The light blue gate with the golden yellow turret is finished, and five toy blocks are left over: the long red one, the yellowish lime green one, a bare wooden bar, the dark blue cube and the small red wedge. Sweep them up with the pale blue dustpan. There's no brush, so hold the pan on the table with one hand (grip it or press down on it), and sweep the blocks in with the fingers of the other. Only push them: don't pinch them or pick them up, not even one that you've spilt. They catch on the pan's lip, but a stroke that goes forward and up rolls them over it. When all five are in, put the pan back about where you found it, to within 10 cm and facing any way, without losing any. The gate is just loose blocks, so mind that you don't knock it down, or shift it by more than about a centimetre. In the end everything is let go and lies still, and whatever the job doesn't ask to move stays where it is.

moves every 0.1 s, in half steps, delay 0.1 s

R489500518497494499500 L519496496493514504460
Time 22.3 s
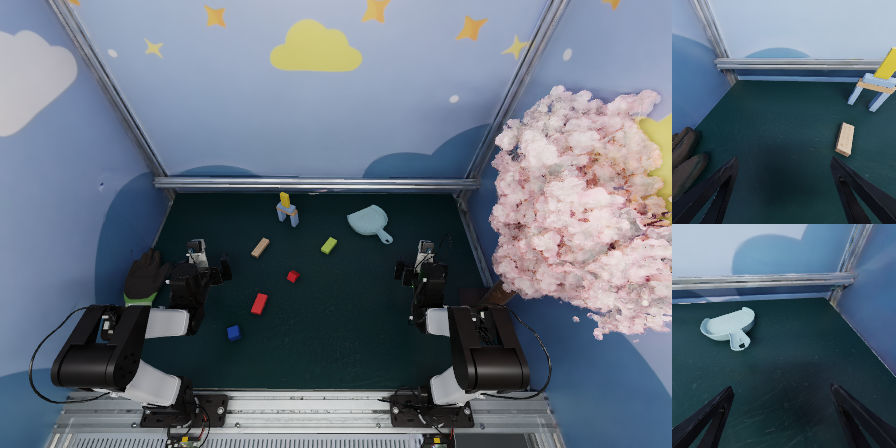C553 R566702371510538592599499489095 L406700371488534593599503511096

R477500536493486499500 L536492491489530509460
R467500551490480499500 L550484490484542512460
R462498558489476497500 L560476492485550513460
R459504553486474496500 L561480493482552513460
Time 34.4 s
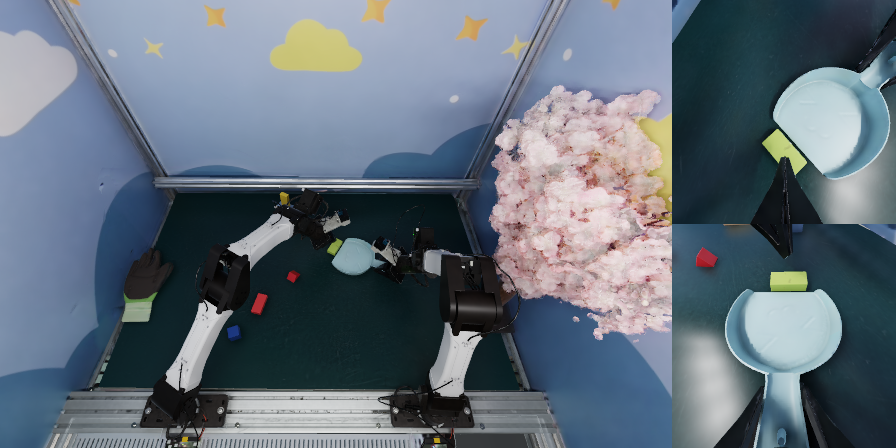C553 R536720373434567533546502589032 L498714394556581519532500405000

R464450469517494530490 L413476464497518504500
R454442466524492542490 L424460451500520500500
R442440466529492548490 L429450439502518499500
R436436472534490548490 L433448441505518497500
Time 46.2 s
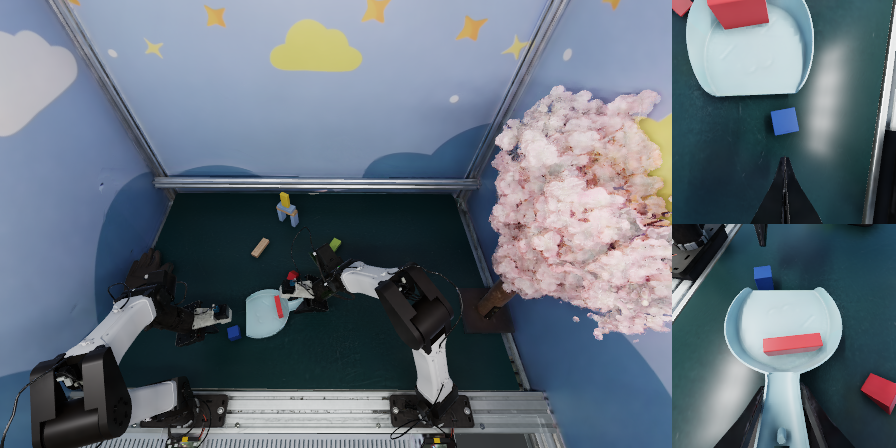C553 R473717335431570482479504598032 L419714316546589507517499401000

R491504496503492501490 L506532494
R486496499505492504490 L506528494
R486498499504494503490 L508526493
R486502496503494501490 L507526492500498496500
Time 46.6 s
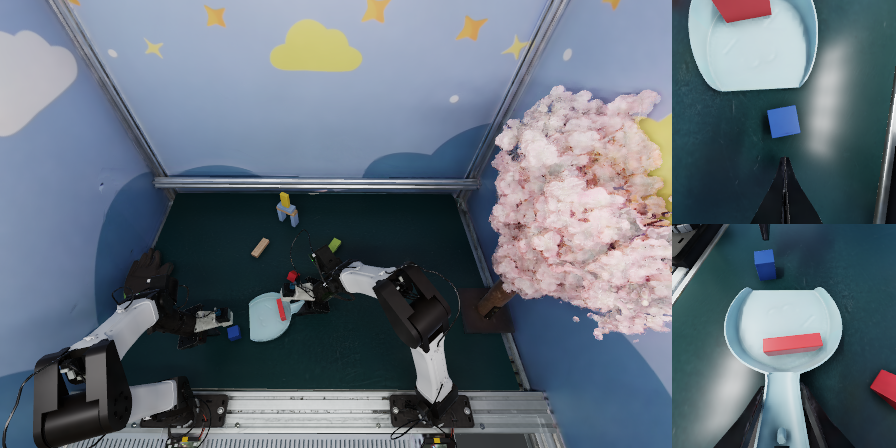C553 R473718335432571482478503597032 L419718316546589508517500401000

R488506495 L509526491
R491506496 L509520491
R493506495 L507514492
R494504494 L507510492
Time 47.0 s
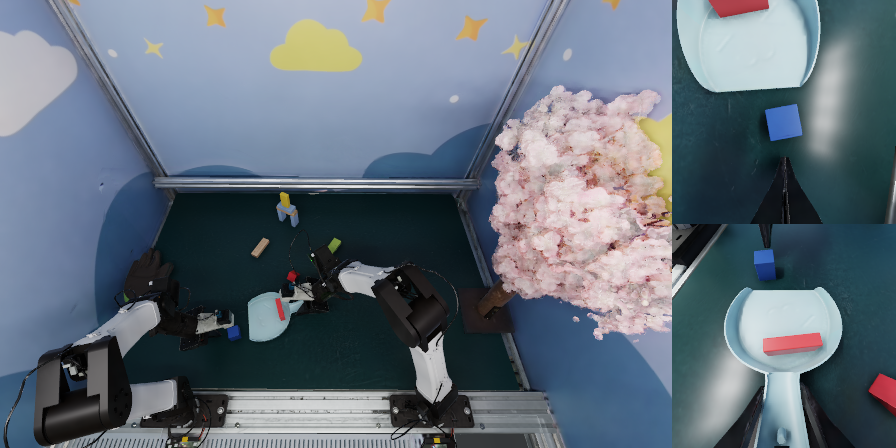C553 R472718336432571482476502597032 L419720316545589509517501401000

R493504492 L508510489497498495500
R493504492 L508510486497498495500
R493504492 L508508486494498494500
R496504493 L508506489497498495500
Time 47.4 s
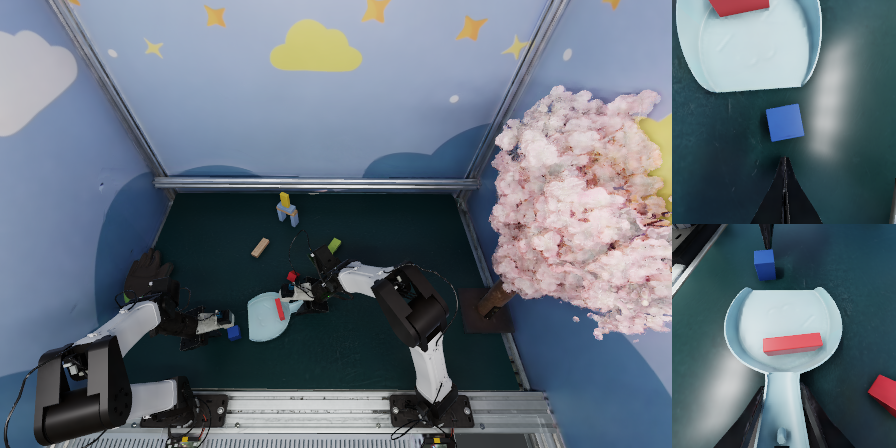C553 R472719336432571482476501597032 L419721316546589508517501401000

R498502492 L507502496
R501502493 L505500497
R502502495
R500502496
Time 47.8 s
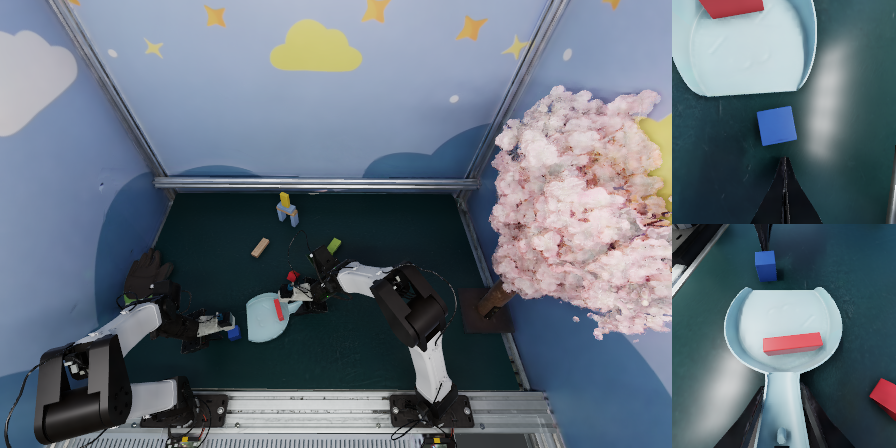C553 R471719335432571482475501597032 L420721315547588508517499402000

R501500497
hold
hold
R502502499 L513502507
R502504499 L527506515
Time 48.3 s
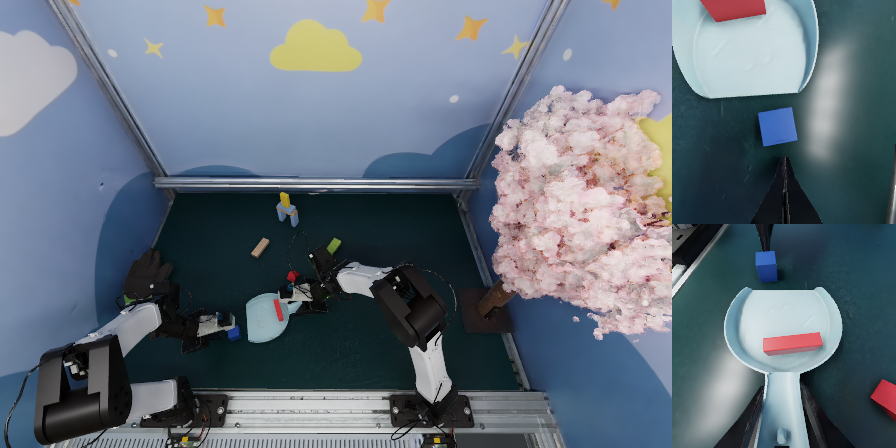C553 R471719335432571482475501597032 L420721315547588509518500402000

R502504499 L540508519
R502504499 L544506521
R502504499 L541506520
R502504499 L539506520
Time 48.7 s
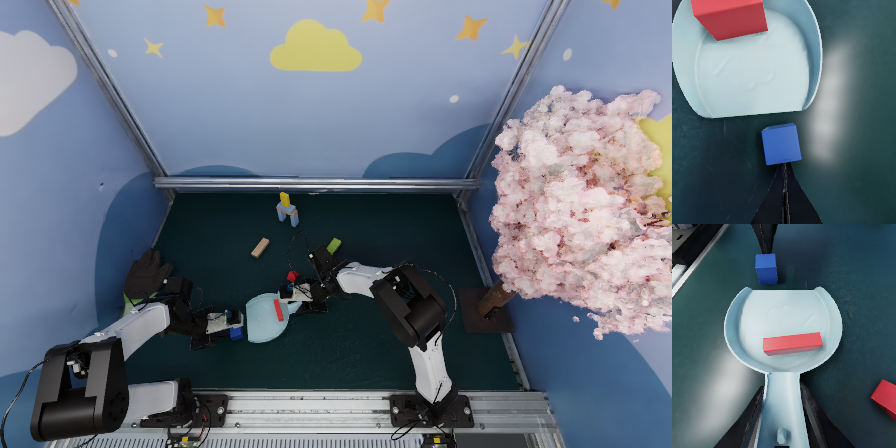C553 R471719335432571482475501597032 L427721318547588508516501401000

R502504499 L527494515
R502504499 L516480512
L519468510
L527458515
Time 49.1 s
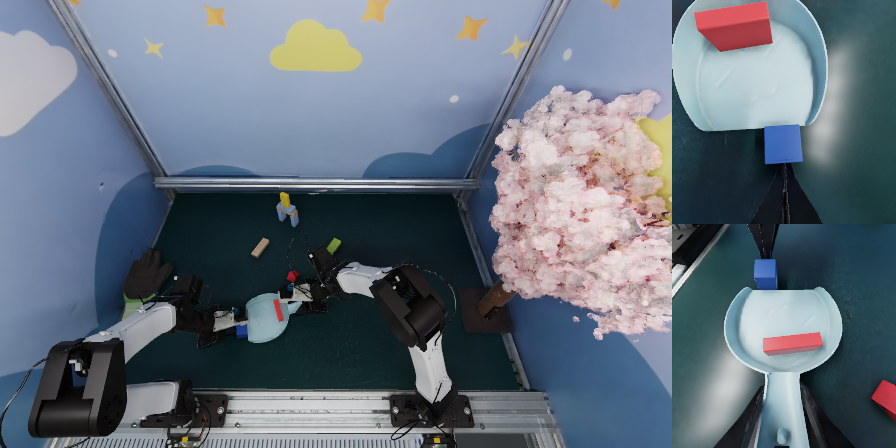C553 R471719335432571482475501597032 L430720318547588508519499402000

L534460515
L536468514
L539488512
L540504514
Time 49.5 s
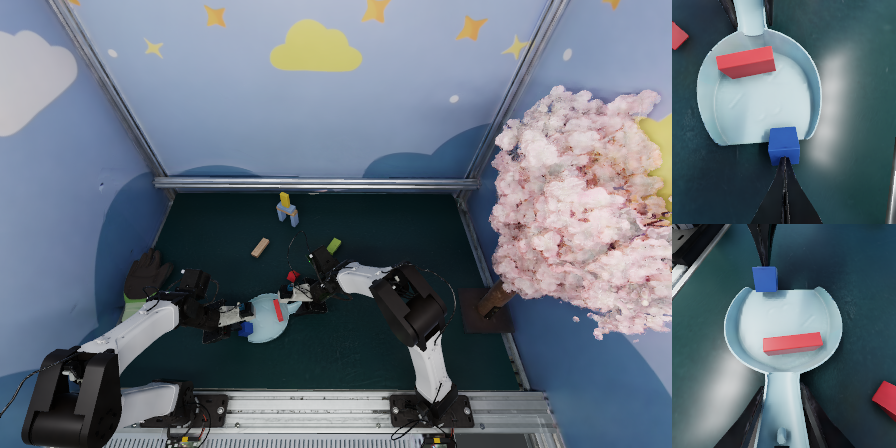C553 R471719335432570481475501597032 L436716319548588508517499401000

L533508518
L526510518
L512494514
L506478510498498505500
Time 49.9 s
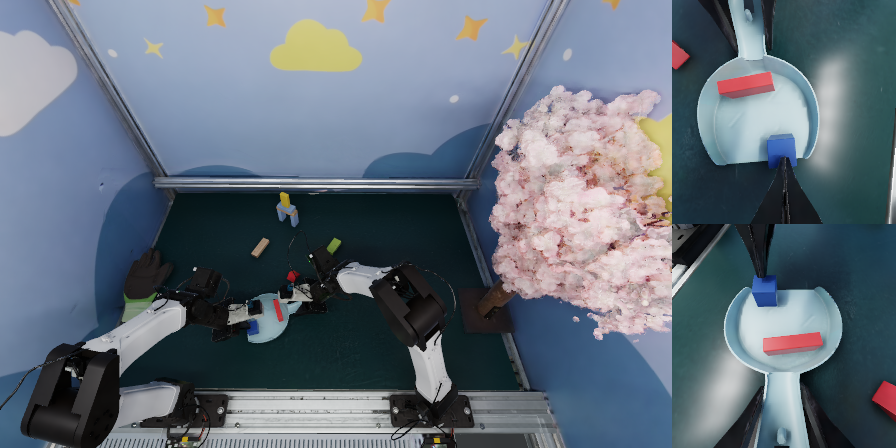C553 R471719335432570481475501597032 L441716320550586508517499402000

R502500499 L469474515499502507500
R502498499 L438472521501506506500
R502496499 L414480518501510506500
R502496499 L434490505500514504500
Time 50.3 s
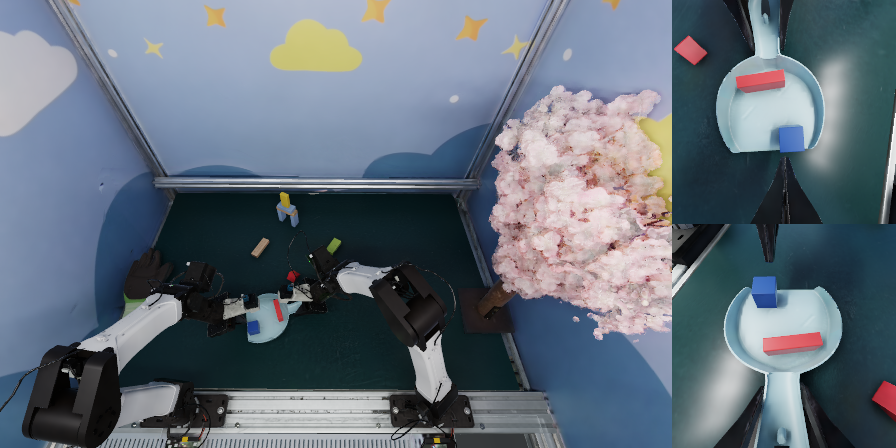C553 R471719335432570481475501597032 L433712325548587510522500402000

R510480501498508508490 L447492512499524503500
R518464504495516516490 L450488526500530500500
R518462504497514515490 L461488529500524500500
R518454511498518529490 L482490529502522499500
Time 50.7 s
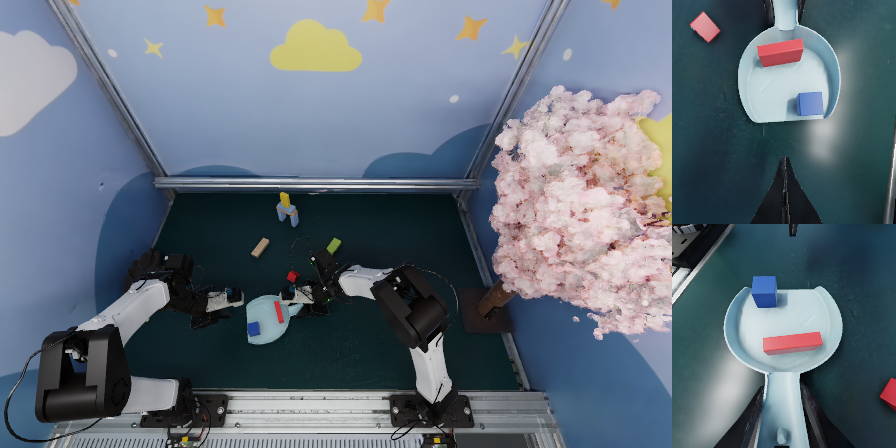C553 R473719333430569482478504598032 L424711330548588507516499401000

R514446522498520542490 L504492523500522500500
R524442526499524556490 L518494536499520498500
R523436533502524561490 L525496545499518498500
R527432540508526564490 L540496555499516498500
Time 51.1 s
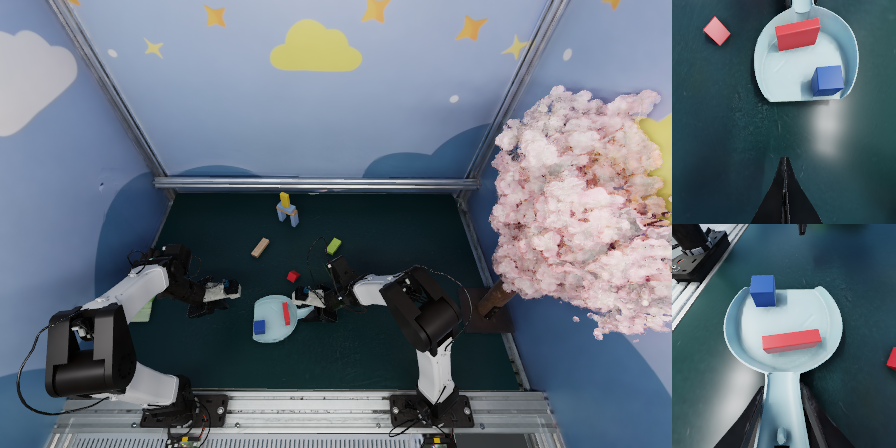C553 R480720331419557486490510599032 L425710335549587503508499400000

R532428544515528563490 L551498563500516500500
R518426545520522553490 L541498548500512500500
R518422548525520541490 L544500549500508500500
R518420548529520534490 L547500554497506499500
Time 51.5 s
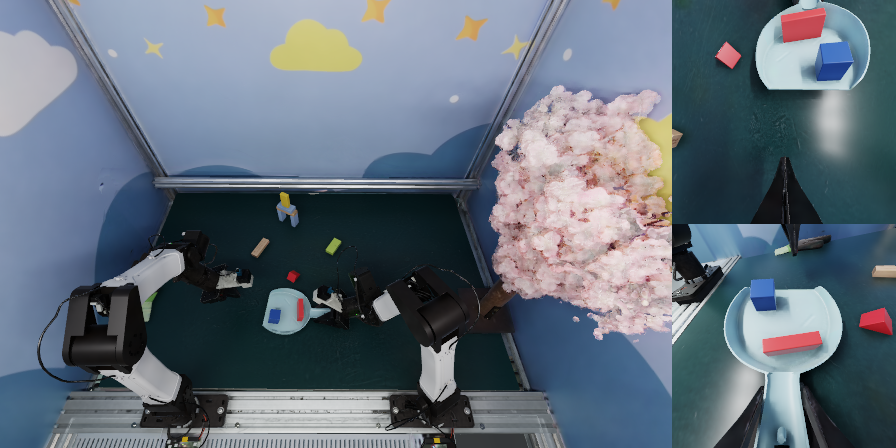C553 R487721332410544499506514599032 L431710342549587500500500400000

R530422545530522529490 L557500569497508499500
R523424545531518526490 L549502555500508500500
R521420550534518520490 L550502548497506499500
R524420551536522514490 L554502548497506499500
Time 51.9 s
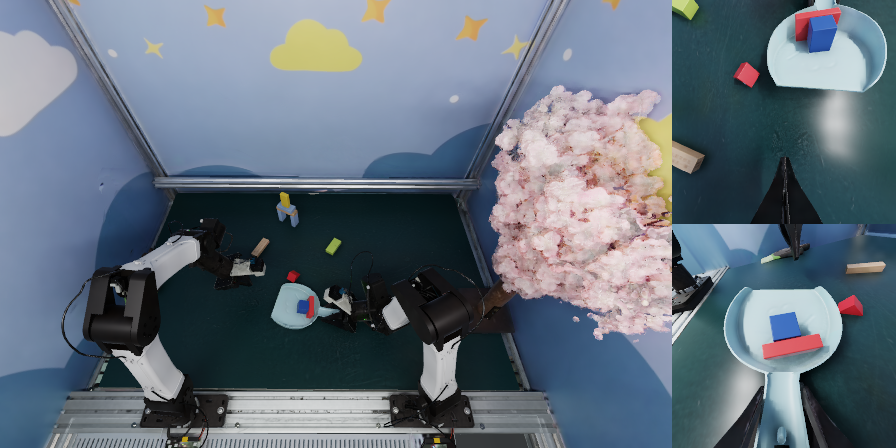C553 R493721333410542509517516597032 L439710351549587498496500400000

R535420549536524512490 L568502560497508499500
R524422546535518513490 L553504541496508500500
R522428547530518499490 L550506536496506500500
R522432547525518488490 L549506534494508501500
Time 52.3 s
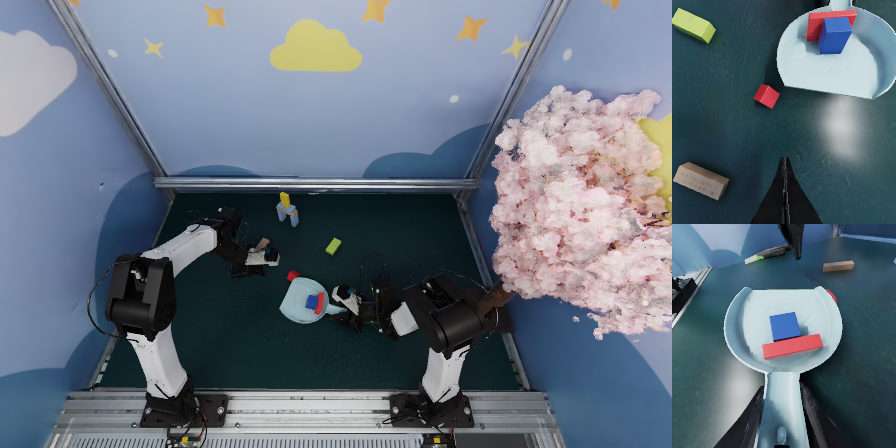C553 R499720335413545520529514595032 L448709360550587497492501400000

R524434542520520475490 L551506542494508501500
R522446538514520467490 L549508539496510500500
R518462536506518462490 L542514529494510501500
R511470533501516461490 L537518525494510501500
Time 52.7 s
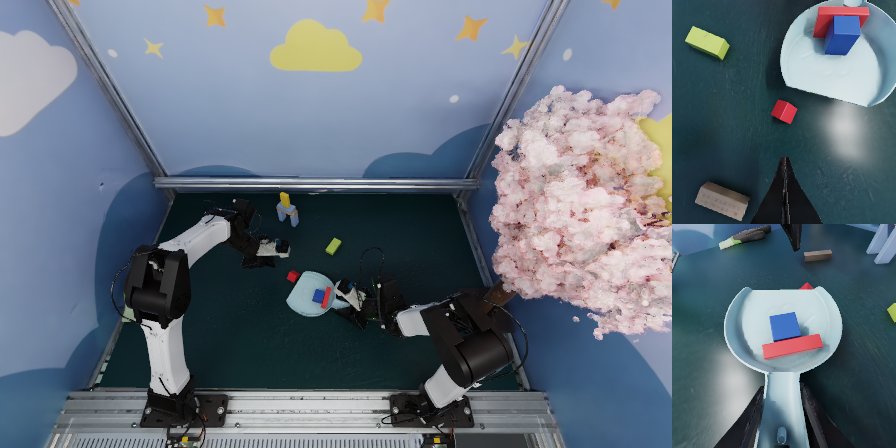C553 R504717337426561528542509590032 L455710368550586496488502401000

R507480528505512472490 L528534517494510501500
R502480529510508485490 L522542506494508501500
R500482528513504495490 L512546498495506503500
R500486525512504498490 L512540500497506502500
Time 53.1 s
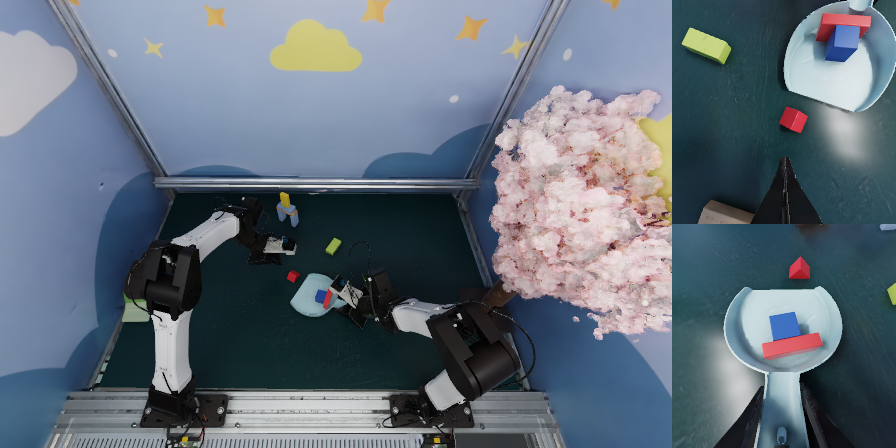C553 R505718338435571528546507589032 L458714370550586492486499401000

R500490525510504497490 L512536505
R502492524510504497490 L511538503
R501496522507506496490 L511538503
R504500519507506496490 L511536503
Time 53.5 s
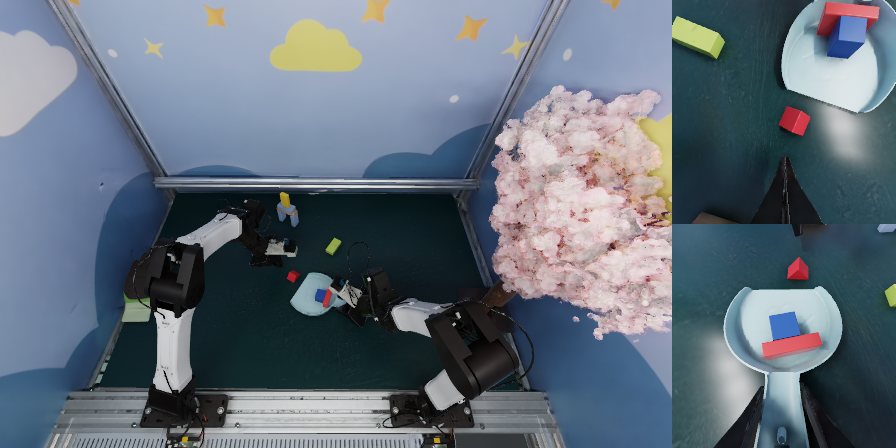C553 R505719339436571529546505589032 L458717371550586492486499401000

R504502519506506494490 L512536500
R506502515504506495490 L511534499
R506500515503506496490 L509530495
R507498512503504496490 L507526496
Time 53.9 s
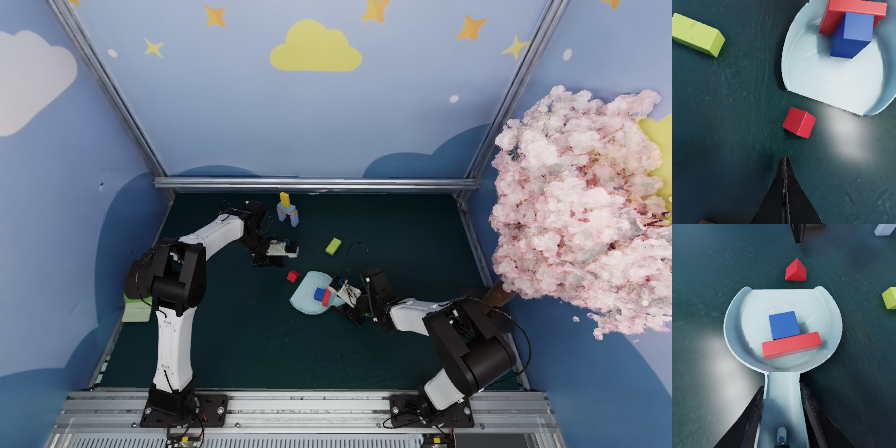C553 R504719340436571531546503589032 L459718372550586492485500401000

R507498512503504496490 L506524494
R507498512503504496490 L506524494
R507498512503504496490 L506524494
R506498510503504496490 L506520494
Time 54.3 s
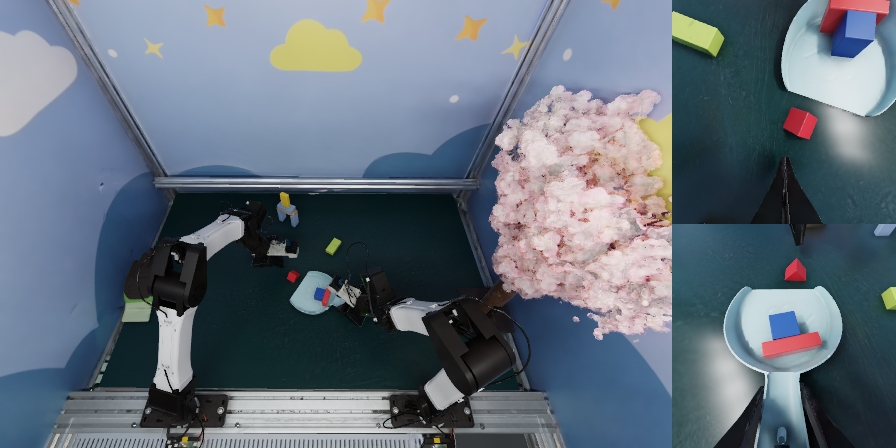C553 R504719340436571531547503588032 L459720372550586492485499401000

R507498508 L504512495
R506498506
R505498504
hold
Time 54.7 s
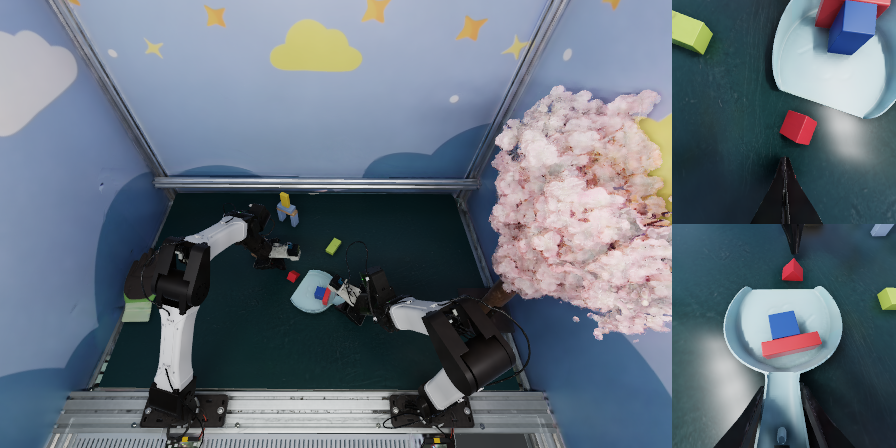C553 R505719341438571532547502588032 L460721371549587490484498401000

hold
hold
R496500493 L509502491
R492502486 L521506481
R493502488 L533504472
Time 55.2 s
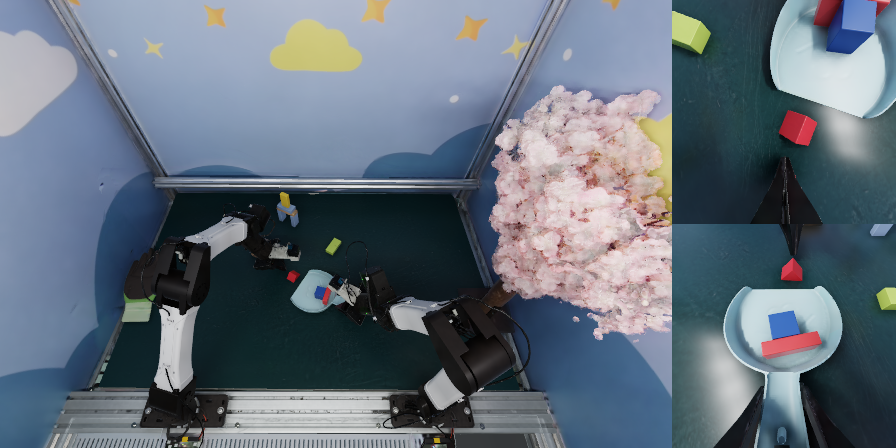C553 R505719341438571532548501588032 L461723369549587489483497402000

R497502490 L542492476
R499504489 L542492476
R499504489 L537492479
R499504489 L526482485
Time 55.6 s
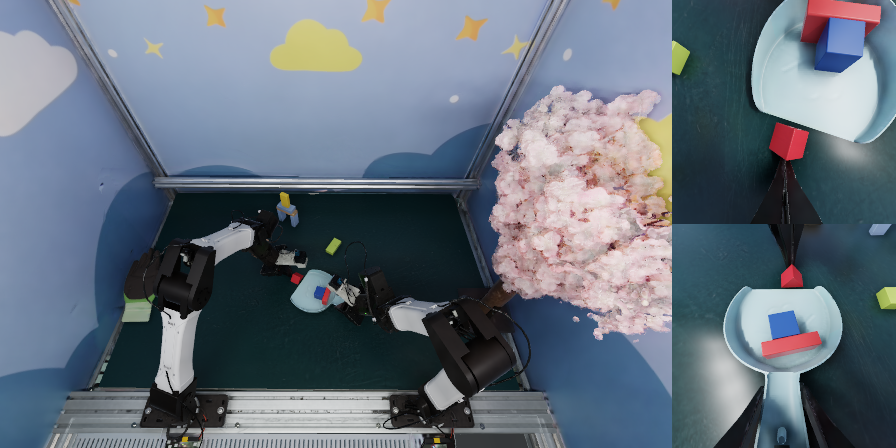C553 R504719341438572533549501587032 L467723365549586489481498402000

R500504491 L517470490
R500504491 L524462486
R499502494 L530452483
R497502495 L538446478
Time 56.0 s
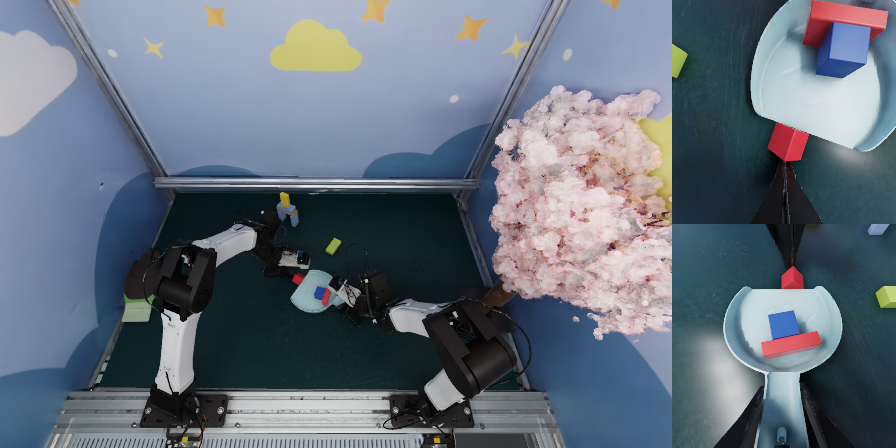C553 R505719340439571534549501587032 L468723365547588491484499401000

R497500495 L545444475
R495500496 L554456470499502494500
R495502496 L559472467498502492500
R496500497 L558480465495502491500
